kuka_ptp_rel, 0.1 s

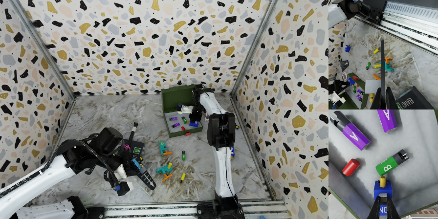R joints 5 139 122 -70 -8 -68, 482 -243 59, 6 13 -99, 96 -29 1, 10. L joints -48 66 62 -56 30 102, 116 51 228, -7 -66 -75, -40 71 -58, 5. Camera -119 -55 884, 64 -2 -77, -3 -100 0

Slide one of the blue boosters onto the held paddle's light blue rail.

R: PTP_REL {A1 0.06, A2 0.67, A3 0.88, A4 -1.00, A5 0.08, A6 -4.02}
R: GRIP(3.2)
L: GRIP(0.0)
